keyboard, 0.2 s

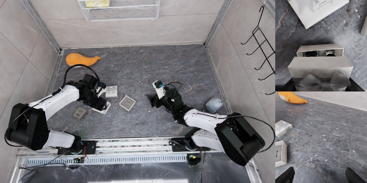R 78 737 403, -52 43 74, 82 1 57, 83. L -240 780 340, 20 98 5, 89 -16 -42, 73. Camera 829, -2 87 49, 100 2 0

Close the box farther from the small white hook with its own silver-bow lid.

R> z2 L> d5 f1 w2 x2
